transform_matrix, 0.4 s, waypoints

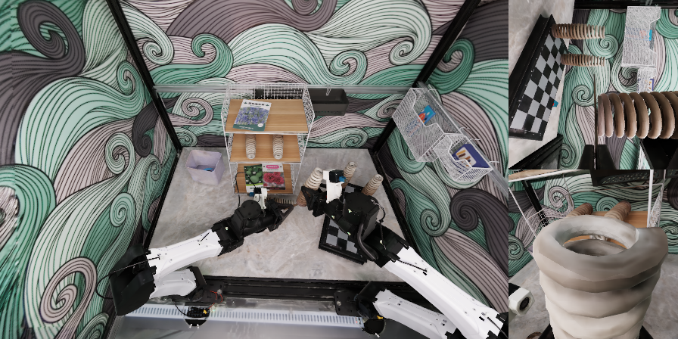R 281 -80 326, 81 54 -23, 50 -84 -21, 47. L 242 -20 251, 54 -82 -21, 12 -17 98, 3. Camera -101 60 897, 61 7 -79, 8 -100 -2
right matrix: 0.305 0.498 0.812 0.281 -0.060 -0.840 0.539 -0.080 0.950 -0.213 -0.227 0.326; gripper: 0.047
left matrix: 0.834 0.123 0.538 0.242 0.552 -0.166 -0.817 -0.020 -0.011 0.979 -0.206 0.251; gripper: 0.003

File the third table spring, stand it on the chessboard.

right matrix: 0.312 0.482 0.819 0.282 -0.048 -0.853 0.520 -0.084 0.949 -0.201 -0.243 0.322; gripper: 0.022
left matrix: 0.834 0.104 0.541 0.204 0.551 -0.130 -0.824 0.028 -0.015 0.986 -0.166 0.260; gripper: 0.000
